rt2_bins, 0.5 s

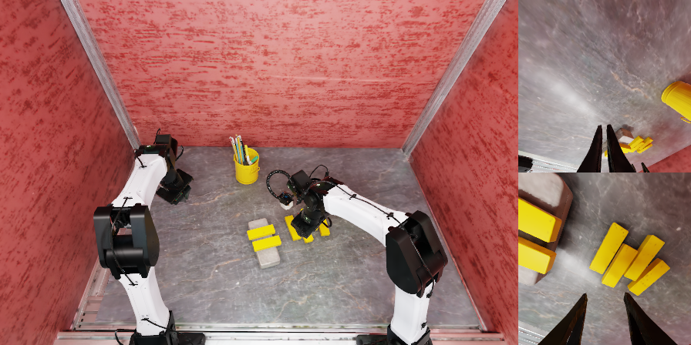R 327 -87 79, 12 3 -99, 73 -68 7, 46. L 404 306 129, 13 -11 -99, 82 -55 17, 4. Camera -103 68 888, 63 -1 -78, 1 -100 1

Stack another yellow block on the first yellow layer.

0 130 92 127 145 120 58 125 128 128 128 128 128 128 245
